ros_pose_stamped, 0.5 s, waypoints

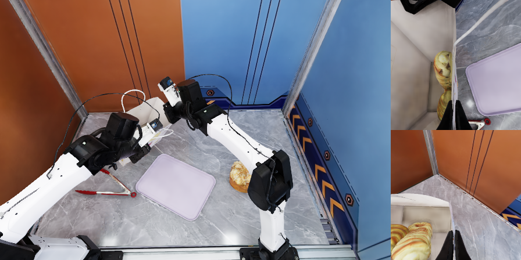R 455 48 323, 65 63 -42, 70 -71 4, 4. L 316 119 290, 71 -21 -67, -64 -59 -49, 2. Camera -141 -59 863, 66 0 -75, -2 -100 -1
right_pose: {position: {x: 0.4551, y: 0.0476, z: 0.3227}, orientation: {x: -0.776, y: -0.331, z: -0.502, w: 0.189}}
right_gripper: {position: 0.0041}
left_pose: {position: {x: 0.3156, y: 0.1186, z: 0.2896}, orientation: {x: -0.798, y: 0.445, z: -0.395, w: 0.089}}
left_gripper: {position: 0.0018}

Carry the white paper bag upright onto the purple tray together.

right_pose: {position: {x: 0.4124, y: 0.0020, z: 0.3156}, orientation: {x: -0.813, y: -0.436, z: -0.340, w: 0.184}}
right_gripper: {position: 0.0000}
left_pose: {position: {x: 0.2570, y: 0.0344, z: 0.3047}, orientation: {x: -0.885, y: 0.307, z: -0.349, w: -0.019}}
left_gripper: {position: 0.0000}
